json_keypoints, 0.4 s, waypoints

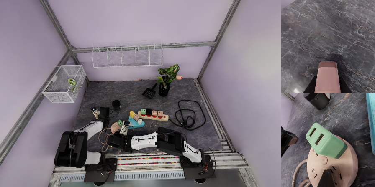R 207 207 42, 74 37 -56, -5 -81 -59, 0. L 308 356 46, 51 44 -74, 67 -74 2, 27. Camera -111 26 876, 62 1 -78, -3 -100 -3
{"right": {"points": [118.7, 163.6, 109.5, 207.9, 215.6, 47.6, 207.0, 199.4, 35.9]}, "left": {"points": [246.4, 302.4, 134.4, 323.4, 338.5, 46.7, 292.1, 373.0, 45.8]}}

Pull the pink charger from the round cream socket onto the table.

{"right": {"points": [117.3, 160.8, 102.1, 205.0, 211.0, 36.6, 203.9, 194.2, 25.4]}, "left": {"points": [244.2, 302.7, 121.6, 311.2, 351.8, 34.4, 297.7, 366.5, 34.5]}}
